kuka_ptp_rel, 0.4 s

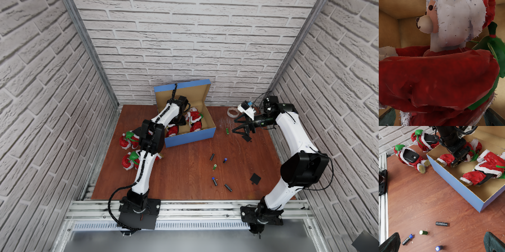R joints 3 103 102 -76 -56 -56, 359 -148 277, 9 83 -55, 92 -28 -26, 92. L joints -17 135 121 -67 -16 -31, 487 200 78, 22 22 -95, 27 -95 -15, 93. Camera -135 83 886, 61 1 -79, 7 -100 4

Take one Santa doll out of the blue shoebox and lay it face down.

R: PTP_REL {A1 0.00, A2 0.00, A3 0.01, A4 0.00, A5 -0.05, A6 0.00}
R: GRIP(92.9)
L: PTP_REL {A1 -0.03, A2 0.23, A3 0.43, A4 -0.44, A5 -0.02, A6 -0.09}
L: GRIP(81.7)
